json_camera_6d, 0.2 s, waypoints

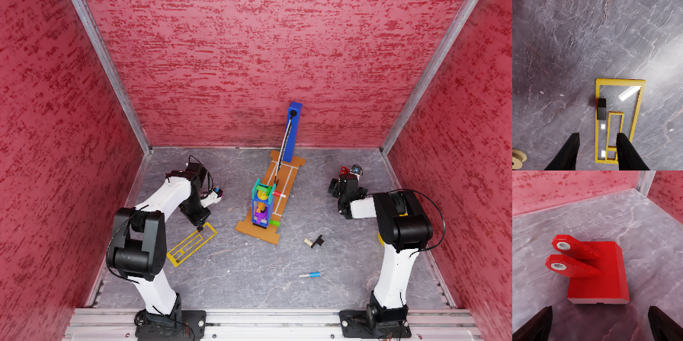R 387 67 1062, 35 -27 90, 91 31 -26, 88. L -211 179 911, -2 61 79, 71 57 -42, 34. Camera 893, 1 -64 -77
{"right": {"position": [0.387, 0.067, 1.062], "rotation": [0.211, -0.912, -0.352, 0.912, 0.313, -0.264], "gripper": 0.088}, "left": {"position": [-0.211, 0.179, 0.911], "rotation": [0.705, -0.551, 0.446, 0.709, 0.566, -0.420], "gripper": 0.034}}

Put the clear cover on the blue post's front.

{"right": {"position": [0.387, 0.067, 1.062], "rotation": [0.211, -0.912, -0.352, 0.912, 0.313, -0.265], "gripper": 0.088}, "left": {"position": [-0.212, 0.192, 0.917], "rotation": [0.711, -0.537, 0.454, 0.703, 0.552, -0.448], "gripper": 0.035}}
